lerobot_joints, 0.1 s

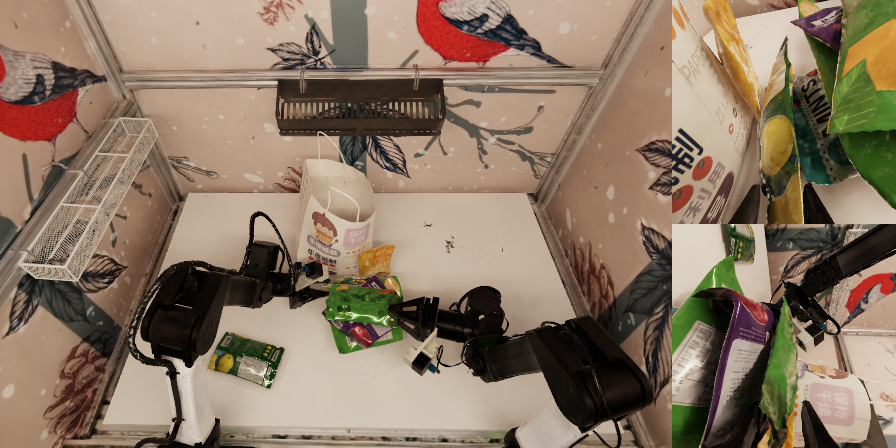R joints 16 94 19 63 -57 -100, 276 -80 130, 29 95 -12, 5 11 99, 30. L joints -12 115 55 14 55 54, 385 78 53, 21 -88 -43, -97 -13 -20, 30. Camera -120 22 909, 64 3 -77, 2 -100 -2
{"right_j1.pos": 15.6, "right_j2.pos": 93.5, "right_j3.pos": 19.4, "right_j4.pos": 62.6, "right_j5.pos": -56.9, "right_j6.pos": -99.7, "right_grip.pos": 32, "left_j1.pos": -11.9, "left_j2.pos": 114.7, "left_j3.pos": 54.9, "left_j4.pos": 13.9, "left_j5.pos": 55.1, "left_j6.pos": 53.6, "left_grip.pos": 33}

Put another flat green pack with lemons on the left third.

{"right_j1.pos": 15.8, "right_j2.pos": 95.0, "right_j3.pos": 20.5, "right_j4.pos": 65.4, "right_j5.pos": -55.9, "right_j6.pos": -97.8, "right_grip.pos": 33, "left_j1.pos": -12.1, "left_j2.pos": 114.6, "left_j3.pos": 55.8, "left_j4.pos": 16.3, "left_j5.pos": 54.2, "left_j6.pos": 52.3, "left_grip.pos": 33}
